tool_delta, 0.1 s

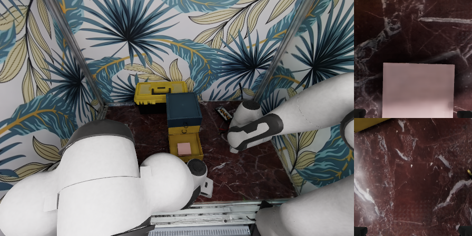R 311 750 450, 1 100 0, 28 0 96, 78. L 72 831 216, -2 100 -1, 95 2 -31, 78. Camera 872, 1 78 63, 100 -1 0

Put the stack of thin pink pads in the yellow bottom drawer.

R500500500500500500501 L507506506498502501499
